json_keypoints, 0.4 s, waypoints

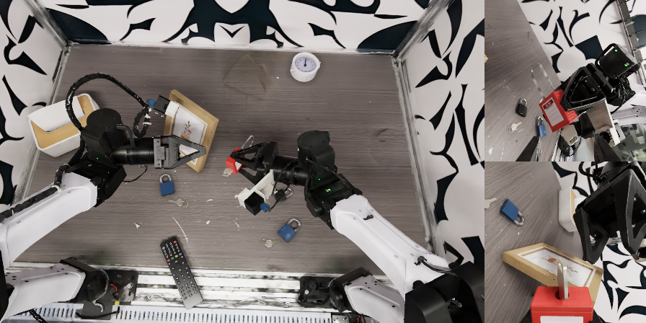R 280 -39 178, 23 93 -30, 36 20 91, 38. L 291 46 209, 10 -99 -13, -44 -16 89, 45. Camera 66 -47 777, 34 0 -94, 3 -100 1
{"right": {"points": [251.8, -150.4, 213.2, 269.2, -45.2, 151.0, 290.3, -33.5, 204.1]}, "left": {"points": [278.2, 164.8, 224.8, 276.5, 41.1, 237.9, 305.0, 51.8, 180.0]}}

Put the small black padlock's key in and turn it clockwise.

{"right": {"points": [265.4, -154.2, 216.7, 290.7, -64.1, 141.0, 301.9, -56.9, 155.9]}, "left": {"points": [251.6, 160.4, 216.4, 242.9, 36.4, 209.6, 285.7, 53.8, 161.9]}}
